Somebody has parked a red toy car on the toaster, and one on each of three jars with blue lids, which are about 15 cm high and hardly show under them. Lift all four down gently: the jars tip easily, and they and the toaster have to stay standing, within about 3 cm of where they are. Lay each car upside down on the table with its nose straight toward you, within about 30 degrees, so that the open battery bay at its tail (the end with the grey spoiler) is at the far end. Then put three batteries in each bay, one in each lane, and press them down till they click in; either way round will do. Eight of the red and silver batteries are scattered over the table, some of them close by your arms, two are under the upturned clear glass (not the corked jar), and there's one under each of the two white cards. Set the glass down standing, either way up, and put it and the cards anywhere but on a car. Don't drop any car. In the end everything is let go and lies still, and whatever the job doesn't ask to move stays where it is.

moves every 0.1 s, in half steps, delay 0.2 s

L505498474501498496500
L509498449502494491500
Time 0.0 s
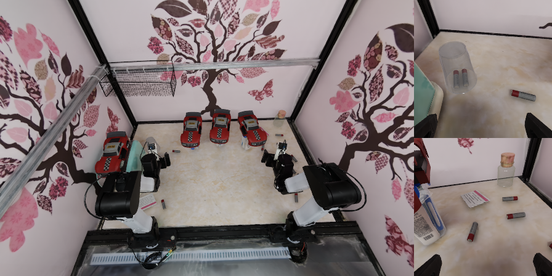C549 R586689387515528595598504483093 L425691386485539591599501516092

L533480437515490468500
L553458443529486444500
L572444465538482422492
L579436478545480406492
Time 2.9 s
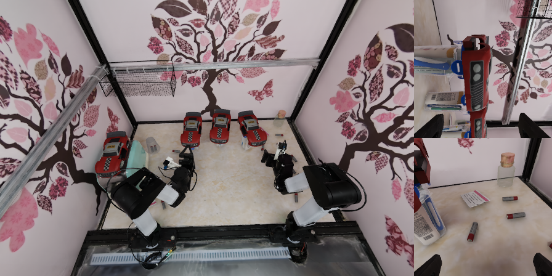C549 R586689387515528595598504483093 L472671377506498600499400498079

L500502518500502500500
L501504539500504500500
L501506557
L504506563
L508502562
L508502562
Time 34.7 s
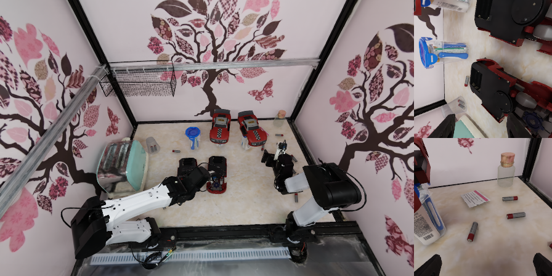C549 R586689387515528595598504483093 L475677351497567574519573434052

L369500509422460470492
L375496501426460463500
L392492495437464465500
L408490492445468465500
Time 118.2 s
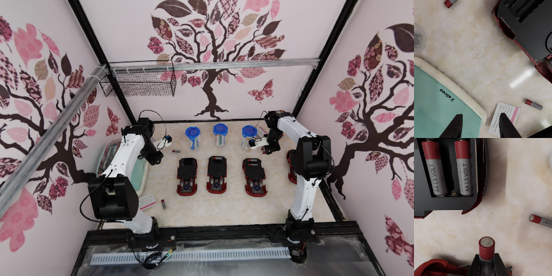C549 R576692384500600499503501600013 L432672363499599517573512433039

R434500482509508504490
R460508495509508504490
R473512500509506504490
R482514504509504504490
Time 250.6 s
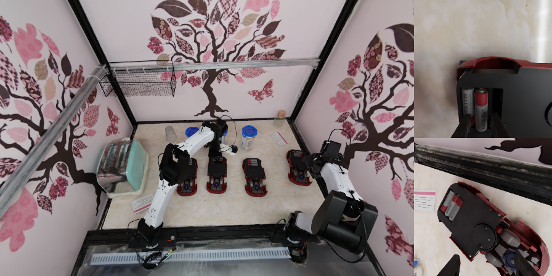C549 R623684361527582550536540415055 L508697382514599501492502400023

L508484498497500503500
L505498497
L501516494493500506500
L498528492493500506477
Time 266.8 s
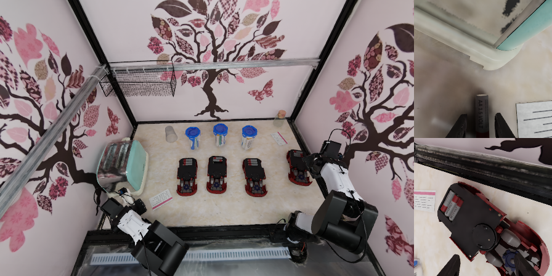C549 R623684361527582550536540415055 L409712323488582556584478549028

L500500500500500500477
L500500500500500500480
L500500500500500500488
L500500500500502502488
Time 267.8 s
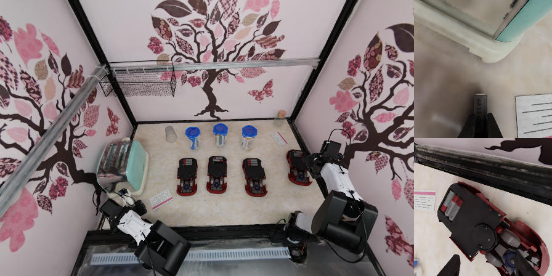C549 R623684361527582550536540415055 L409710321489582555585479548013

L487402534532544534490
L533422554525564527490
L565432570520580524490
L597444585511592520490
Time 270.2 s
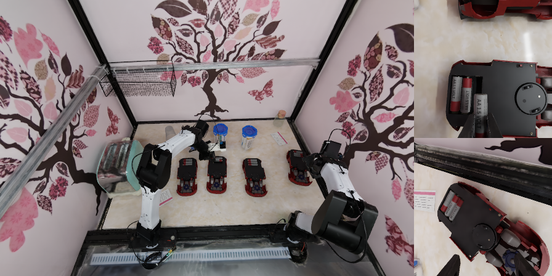C549 R623684361527582550536540415055 L505691377552586498497500400013

L515530501499506496490
L512522497497504497490
L508516492495504497490
L506514492495504497490
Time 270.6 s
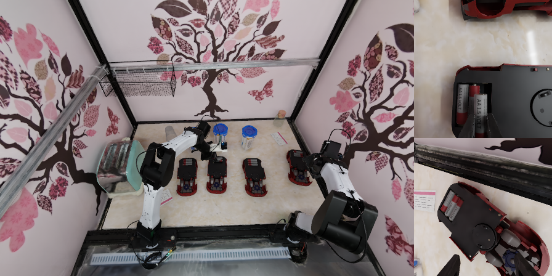C549 R623684361527582550536540415055 L507695380552585499495502400013

L504514491493504497490
L504514491493504497490
L504512489493504497490
L504510491493504497490
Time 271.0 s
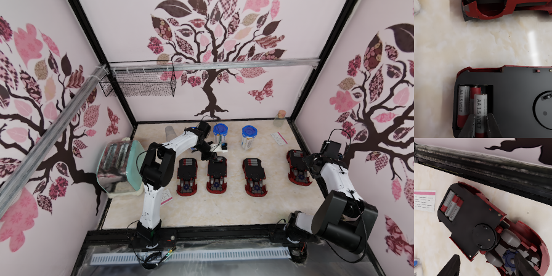C549 R623684361527582550536540415055 L507695380553585500494503400013

L502504491
L503502493
hold
hold
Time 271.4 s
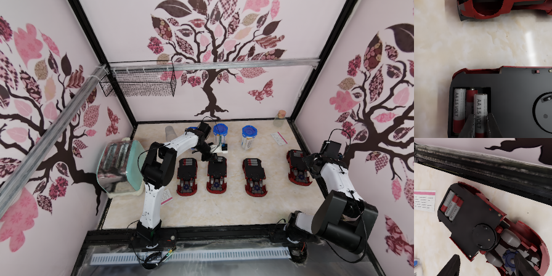C549 R623684361527582550535540415055 L508697379554584497493501400013

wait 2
L500498500
L502498500
L503500497
L505502497
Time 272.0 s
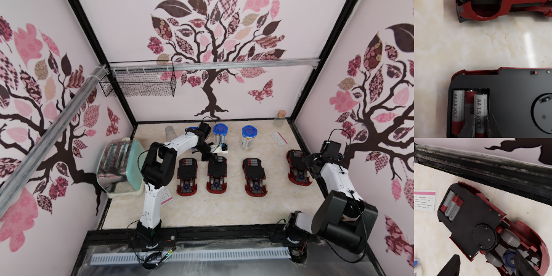C549 R623684361527582550535540415055 L508697379554584497492501400013

L504502499
L502502500
hold
hold
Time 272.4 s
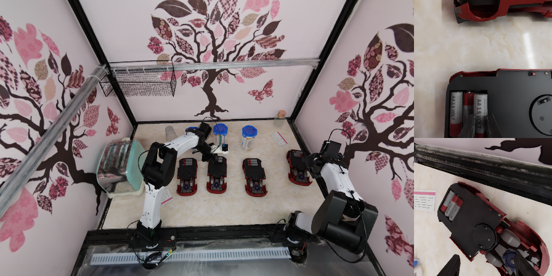C549 R623684361527582550535540415055 L508697378554584496492501400013

L500508500
L502514500
L502512502
L503506503
L501504504502500500514
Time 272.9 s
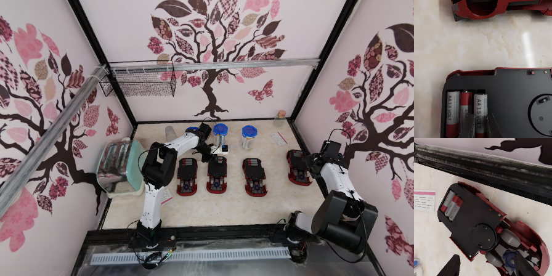C549 R623684361527582550535540415055 L508698377554584495492500400013

L501502504500500500510
L501502504500500500508
L501502504
hold
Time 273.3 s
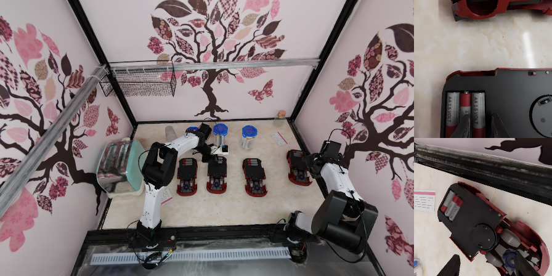C549 R623684361527582550535540415055 L508699378554584496492500400023

L501498504
L500488502
L498478500
L502472502
L507470503502498500500
L507472503
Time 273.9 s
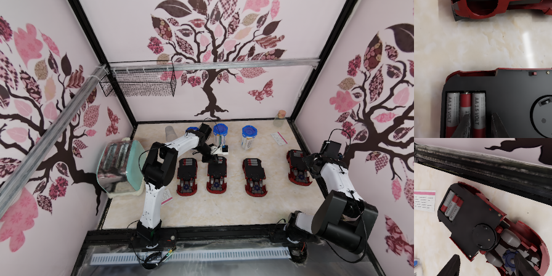C549 R623684361527582550535540415055 L508698378554584495492500400023

L504478499
L502482500502498500477
L500484502502498500477
L501492504504498499492
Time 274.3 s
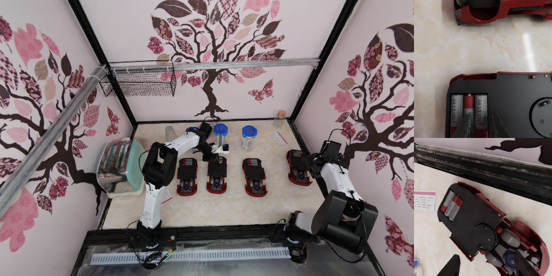C549 R623684361527582550535540415055 L509697378554584496492500400016

L503500503
L501510504
L498520500
L491532496
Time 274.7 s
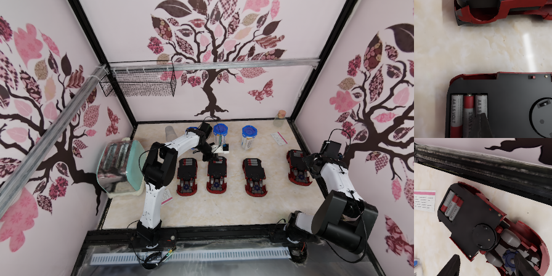C549 R623684361527582550535540415055 L509697378554584496492501400000

L488540492
L481548490
L477552487
L474560483497498507500
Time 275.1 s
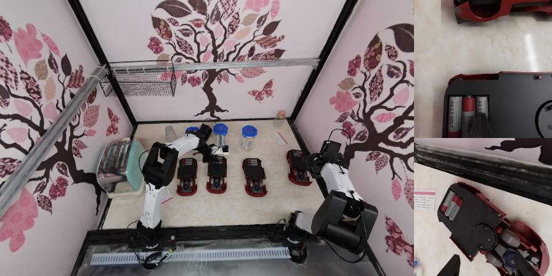C549 R623684361527582550535540415055 L509699378556583497492502400000

L467570479494498512500
L464568477491498516500
L464568477490496519500
L464568477488496521500
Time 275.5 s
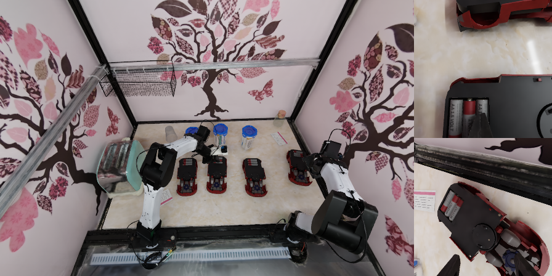C549 R623684361527582550535540415055 L510699378562578499492506401000

L464568477489496523500
L464568477489496523500
L464568477489496523500
L464568477489496523500
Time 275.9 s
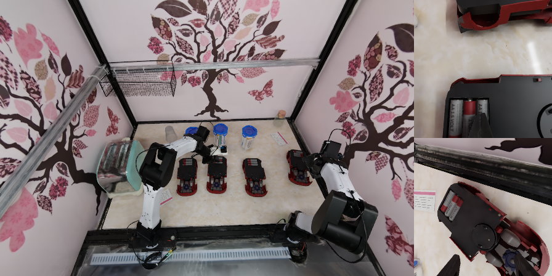C549 R623684361527582550535540415055 L510699378563578500492506401000

L464568477489496523500
L481512488492496512500
L498456498498496500500
L480444492497480503514
L462434488500466502510
L426428461500442502526
L395428442498424502517
L378432433499414504528
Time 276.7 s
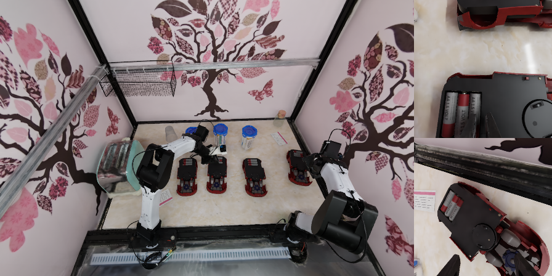C549 R623684361527582550535540415055 L507696375561579501500501400015

L374438442501408504518
L387452454501418504519
L399466459501428504509
L425480476503446503506
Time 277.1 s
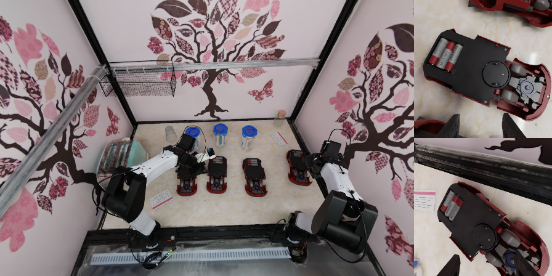C549 R623684361527582550535540415055 L491686359555581519535498406047

L442492480501462504500
L462498494501476504500
L472500502503484503500
L477500505503488503500
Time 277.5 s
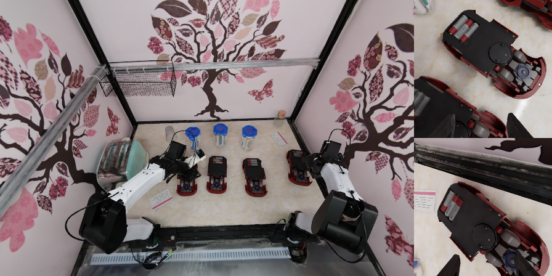C549 R623684361527582550535540415055 L482682353550581531555498417055

L480500504505490503500
L481496506505490503500
L483496506507492503500
L487494507507494503500
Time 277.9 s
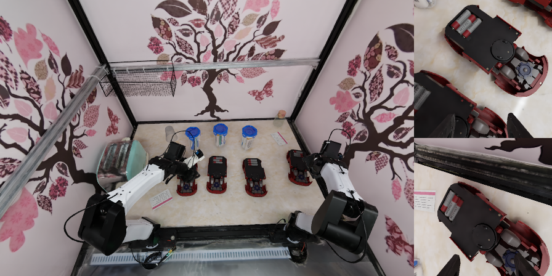C549 R623684361527582550535540415055 L480683353548582532558497418055

L493496506504496501500
L497498507
L499498504
L501498504
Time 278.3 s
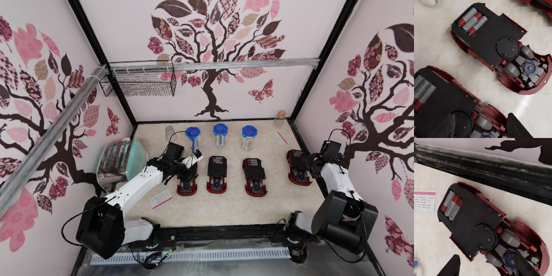C549 R623684361527582550535540415055 L478682353546582534560500420055

hold
hold
hold
hold
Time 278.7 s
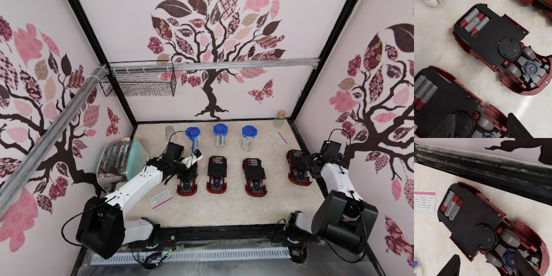C549 R623684361527582550535540415055 L478682354546582535561500420055

hold
hold
hold
hold
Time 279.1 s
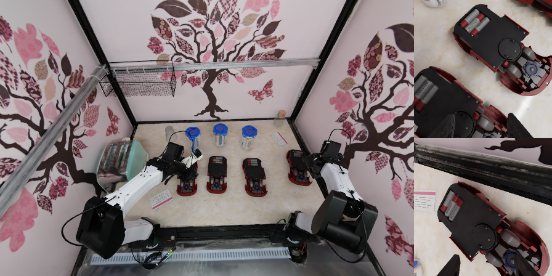C549 R623684361527582550535540415055 L478682354546581535561500420055

hold
hold
hold
hold
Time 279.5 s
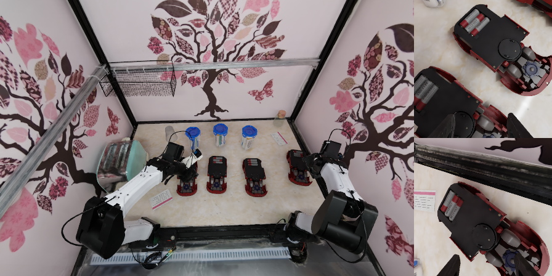C549 R623684361527582550535540415055 L478682354546581535561500420055

hold
hold
hold
hold
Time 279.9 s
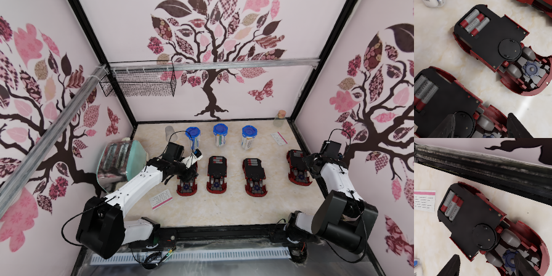C549 R623684361527582550535540415055 L478682354546581535561500420055

done
